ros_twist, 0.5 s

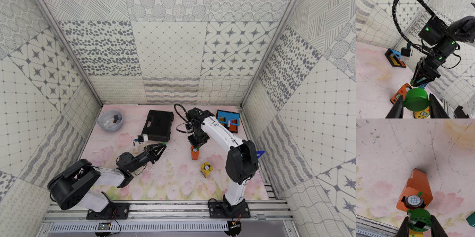R 295 -157 132, -4 -1 -100, 47 -88 -1, 29. L 259 33 197, 54 -84 12, -69 -35 63, 35. Camera -106 -40 878, 63 -1 -78, -1 -100 1

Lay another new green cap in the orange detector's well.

right_twist: {linear: {x: -0.005, y: 0.012, z: -0.029}, angular: {x: 0.00, y: 0.00, z: 0.06}}
right_gripper: {position: 0.018}
left_twist: {linear: {x: 0.001, y: -0.001, z: 0.001}, angular: {x: 0.01, y: 0.00, z: 0.00}}
left_gripper: {position: 0.024}
